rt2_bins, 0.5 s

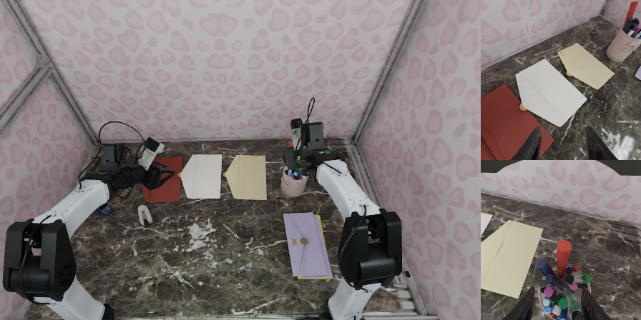R 491 -250 208, 70 8 -71, 18 -98 7, 49. L 447 177 189, 54 -65 -54, -69 -71 16, 46. Camera -106 -57 917, 63 -1 -78, -2 -100 0

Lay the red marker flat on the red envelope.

0 128 129 128 128 128 128 115 128 128 128 128 128 128 123
